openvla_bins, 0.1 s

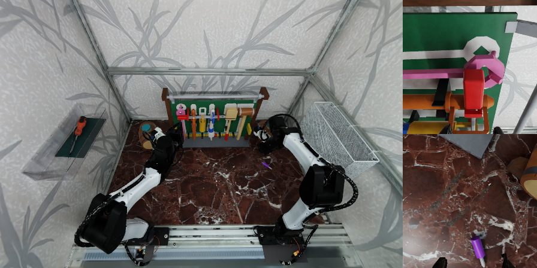R 343 83 901, -4 34 94, 87 -45 21, 44. L -101 -37 785, 21 -75 63, 1 -64 -77, 31. Camera 883, 1 -64 -77

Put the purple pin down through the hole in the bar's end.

137 131 131 120 127 122 123 128 128 128 128 128 128 85
